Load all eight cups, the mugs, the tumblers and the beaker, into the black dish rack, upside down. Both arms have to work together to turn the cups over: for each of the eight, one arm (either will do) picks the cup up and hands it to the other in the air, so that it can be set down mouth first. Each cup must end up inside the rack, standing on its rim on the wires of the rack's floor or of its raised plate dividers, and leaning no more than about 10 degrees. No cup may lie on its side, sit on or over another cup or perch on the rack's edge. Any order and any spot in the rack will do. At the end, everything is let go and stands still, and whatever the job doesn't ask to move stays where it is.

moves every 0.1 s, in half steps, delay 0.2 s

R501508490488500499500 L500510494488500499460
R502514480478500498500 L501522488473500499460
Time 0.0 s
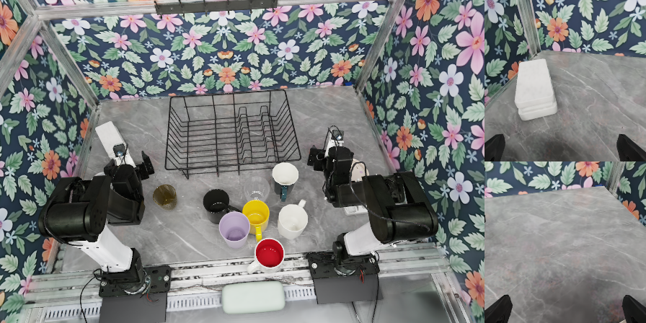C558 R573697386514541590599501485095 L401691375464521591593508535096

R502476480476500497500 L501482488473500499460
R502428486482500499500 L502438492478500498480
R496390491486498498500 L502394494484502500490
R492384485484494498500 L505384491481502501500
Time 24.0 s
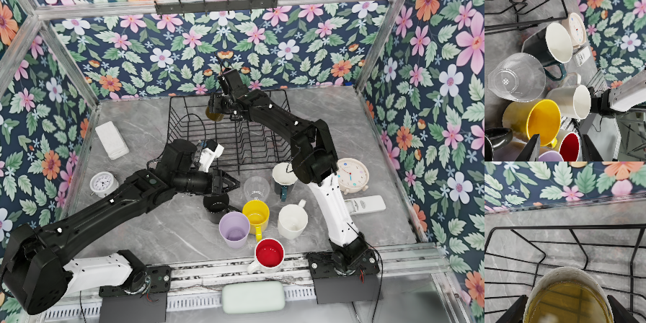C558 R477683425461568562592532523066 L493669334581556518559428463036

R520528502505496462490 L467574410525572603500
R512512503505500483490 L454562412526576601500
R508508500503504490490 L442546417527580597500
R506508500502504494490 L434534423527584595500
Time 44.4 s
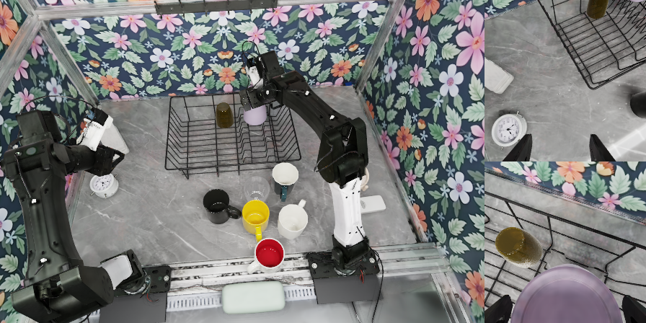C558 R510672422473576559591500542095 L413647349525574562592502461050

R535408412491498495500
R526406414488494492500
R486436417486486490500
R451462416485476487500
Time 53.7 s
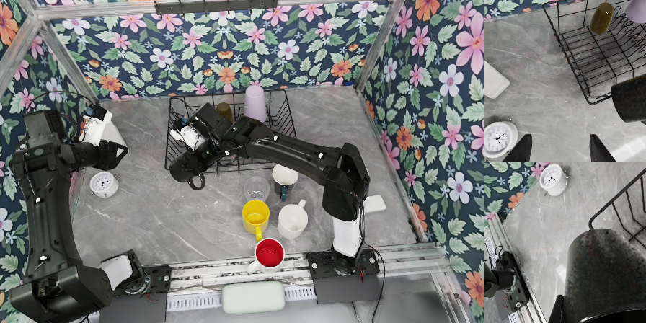C558 R457665349428569502549549572007 L415648355528568568595491470050

R554310523485482618494 L588444556519476395500
R582320502492472610494 L596442544514482392500
R609344475500468596494 L600438522506492390500
R627364455506464583494 L600436505502500388500
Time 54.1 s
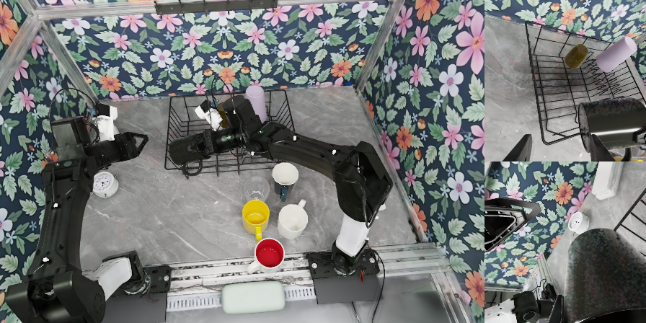C558 R462657360407536502532580552007 L428651363543549576585449485050

R612390449511468565494 L600436483494510390500
R589410450516472548494 L601436466489516393500
R549420460521478535494 L593446449482522401500
R518428472526486526494 L586456439476528410500
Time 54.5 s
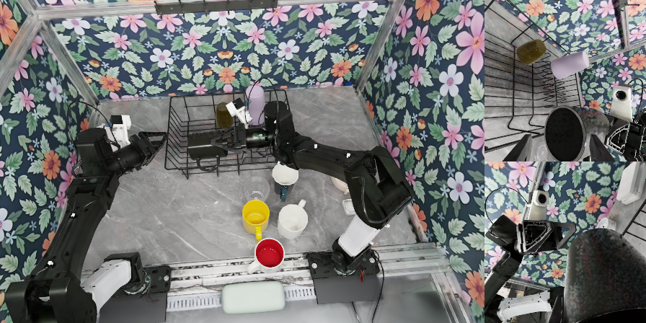C558 R479652360401510497507592539007 L445652363562527574547412493050

R503432476527488522494 L561470447479522434500
R503440482526492518494 L544482456483518456500
R502444484524494517494 L522476475495510474500
R502446486524494517494 L510472486502504484500
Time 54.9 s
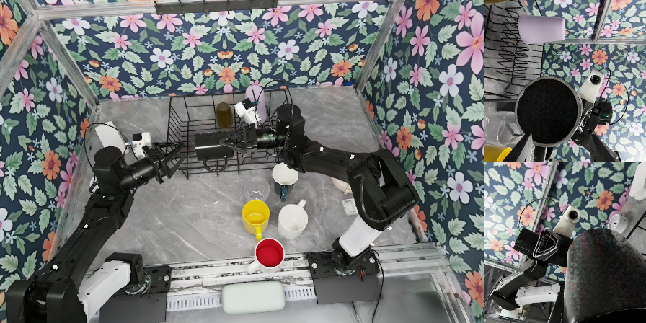C558 R483649358400503492500592538007 L458654354577512563509401507050

R502446486524496517494 L502470494508502492500
R502446486527496516494 L501474496509502496500
R501450488525496515494 L501478496511500497500
R501458490521496512494 L501478498511500499500
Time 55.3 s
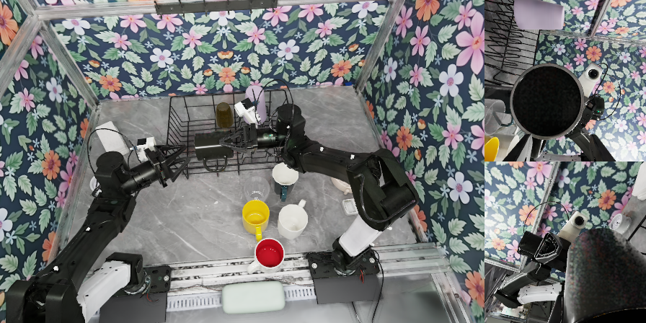C558 R484648358400502492499592539007 L460654352579508561501401512050

R499470496518498511494 L499482498509500498500
R498478499512500508494 L500488500506500500500
R498484501509500505494 L500492500
R498490501
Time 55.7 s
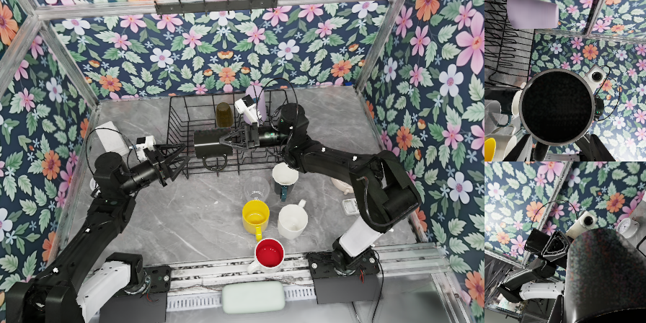C558 R484644356401499489494589545007 L460652352579506561500400509050

R497494503
R497494503
R499494504
R499498504
